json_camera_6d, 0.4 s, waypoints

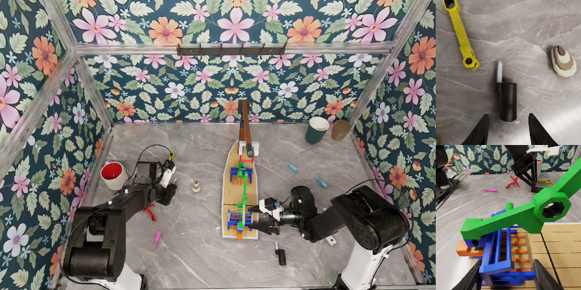R 118 254 877, -96 11 24, 6 -77 63, 55. L -189 173 961, 23 12 97, 91 32 -26, 45. Camera 900, 0 -63 -78
{"right": {"position": [0.118, 0.254, 0.877], "rotation": [-0.256, -0.625, -0.737, 0.064, -0.772, 0.632], "gripper": 0.055}, "left": {"position": [-0.189, 0.173, 0.961], "rotation": [0.339, -0.940, 0.037, 0.912, 0.319, -0.259], "gripper": 0.045}}

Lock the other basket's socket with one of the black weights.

{"right": {"position": [0.118, 0.253, 0.877], "rotation": [-0.256, -0.624, -0.739, 0.063, -0.773, 0.631], "gripper": 0.043}, "left": {"position": [-0.186, 0.179, 0.991], "rotation": [0.340, -0.940, 0.031, 0.914, 0.323, -0.245], "gripper": 0.046}}
